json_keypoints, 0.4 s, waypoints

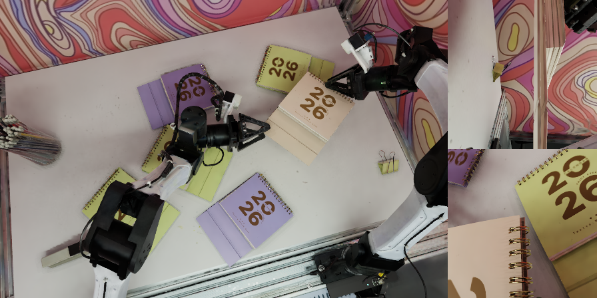R 438 -365 125, 43 66 -61, 49 -74 -45, 14. L 362 -154 105, -14 -99 -7, 0 -7 100, 61. Camera 142 4 790, 28 -7 -96, -25 -97 0
{"right": {"points": [386.2, -444.2, 198.0, 430.0, -352.1, 132.5, 446.8, -377.5, 117.0]}, "left": {"points": [378.7, -35.1, 112.7, 361.8, -156.3, 145.2, 362.0, -150.9, 64.2]}}

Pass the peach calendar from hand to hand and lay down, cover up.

{"right": {"points": [385.1, -443.9, 197.2, 432.3, -357.4, 128.2, 442.1, -372.2, 119.1]}, "left": {"points": [377.6, -60.2, 130.4, 364.5, -180.9, 148.4, 366.4, -177.8, 96.8]}}
